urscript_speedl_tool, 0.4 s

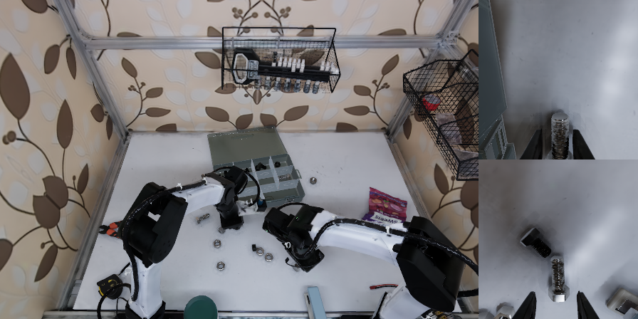R 174 831 309, 18 98 11, 59 -2 -81, 36. L -23 868 439, 20 98 3, 16 0 -99, 27. Camera 889, -1 77 63, 100 1 0

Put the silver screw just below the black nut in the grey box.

speedl(in_tool([0.000, 0.000, 0.000, 0.00, 0.00, 0.00]), a=5) # right
rq_move(156) # right
speedl(in_tool([0.002, 0.002, 0.001, 0.00, 0.01, 0.00]), a=5) # left
rq_move(179) # left
